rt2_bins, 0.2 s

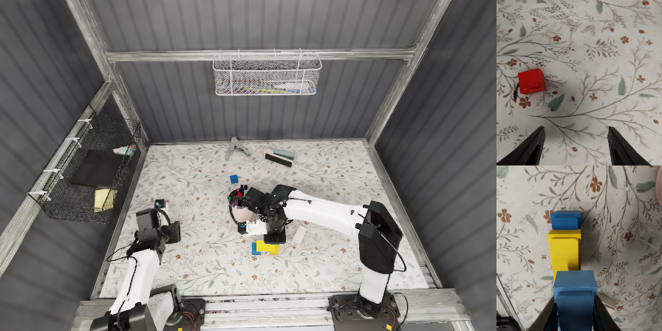R 200 -23 96, 0 -1 -100, 100 -3 0, 31. L 261 351 67, 64 5 -77, 8 -100 0, 61. Camera -128 60 889, 63 -1 -77, -3 -100 -1

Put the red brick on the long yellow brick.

0 128 128 128 128 127 128 206 133 140 126 128 123 144 77
